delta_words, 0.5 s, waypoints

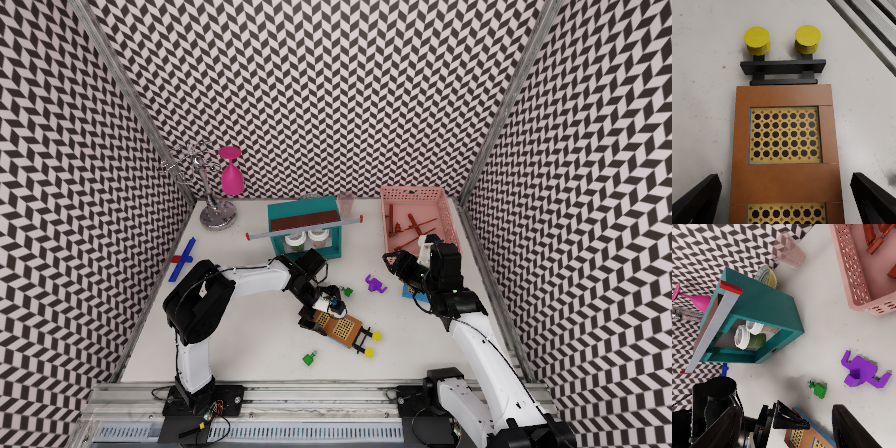R 148 671 415, -50 50 71, 65 76 -8, 63. L -23 839 325, 58 75 -32, -50 1 -87, 91. Camera 878, -1 77 64, 100 1 0

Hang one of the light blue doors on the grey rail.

R tipaway 0 close 1 L right 9 down 19 near 7 tipaway 0 open 1
